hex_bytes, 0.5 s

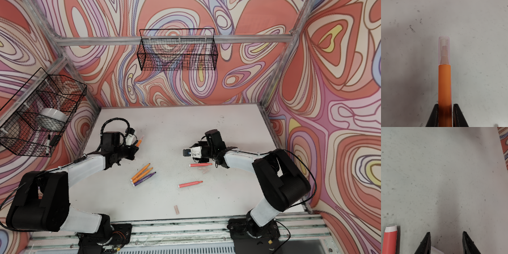R 2 719 423, -67 63 40, -1 -54 84, 36. L -297 727 447, 22 73 64, 95 -2 -31, 14. Camera 792, -1 78 63, 100 1 0

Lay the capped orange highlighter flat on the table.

70482B7A578A6A0B0B9A87835839349CC8135DEFFF
